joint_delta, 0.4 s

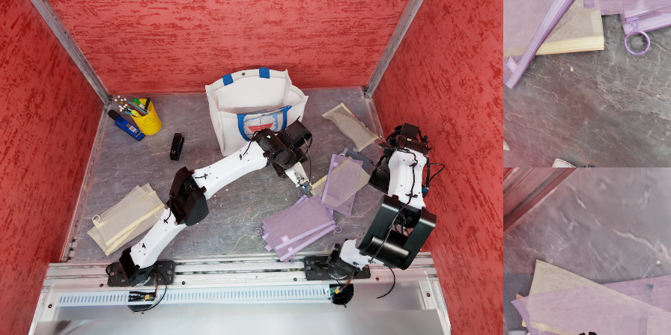R joints -28 83 65 -62 4 97, 237 -452 136, 9 -16 -98, -81 57 -17, 2. L joints -57 142 138 -58 5 99, 311 -198 122, 18 -43 -88, -35 81 -47, 2. Camera -115 -40 934, 47 -1 -88, -3 -100 -1

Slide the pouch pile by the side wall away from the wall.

R499499502501508500499 L499496488501501500499
